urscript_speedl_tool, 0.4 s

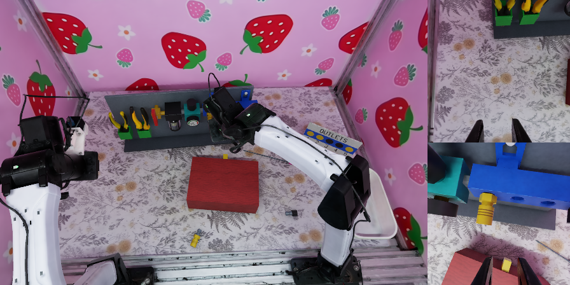R 31 662 489, -15 79 60, 97 -1 25, 28. L -319 611 325, -3 87 49, 100 1 4, 27. Camera 874, 1 84 55, 100 -1 0

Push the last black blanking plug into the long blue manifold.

speedl(in_tool([-0.155, 0.102, -0.075, 0.48, -0.16, -0.80]), a=5) # right
rq_move(180) # right
speedl(in_tool([0.000, 0.000, 0.000, 0.00, 0.00, 0.00]), a=5) # left
rq_move(181) # left
